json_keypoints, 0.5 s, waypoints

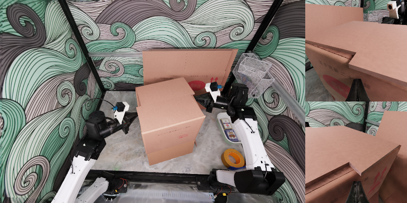R 326 -183 399, 44 88 -17, 90 -44 4, 0. L 245 121 385, 58 -80 -15, -80 -60 4, 0. Camera -110 38 911, 64 0 -77, -2 -100 -2
{"right": {"points": [273.2, -288.4, 419.1, 317.2, -178.1, 398.8, 335.1, -187.0, 399.6]}, "left": {"points": [174.6, 216.3, 403.6, 236.7, 114.7, 385.5, 252.8, 126.6, 384.7]}}

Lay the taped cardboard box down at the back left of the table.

{"right": {"points": [310.3, -263.6, 422.6, 344.0, -149.3, 405.6, 362.6, -156.5, 405.6]}, "left": {"points": [253.5, 230.0, 417.1, 298.3, 119.2, 403.0, 316.1, 128.2, 402.6]}}
